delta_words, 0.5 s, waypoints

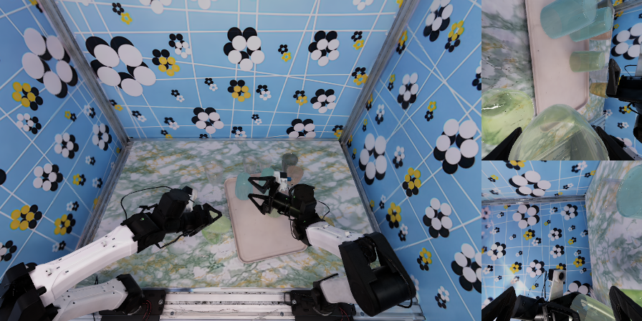R 34 668 422, -87 5 50, 2 100 -6, 91. L -103 713 332, 65 66 38, 68 -73 10, 71. Camera 876, -1 77 64, 100 1 0

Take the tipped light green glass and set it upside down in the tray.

R up 11 tipaway 3 tipleft 1 open 1 L right 28 up 48 away 62 tipaway 4 cw 3 tipright 29 close 41
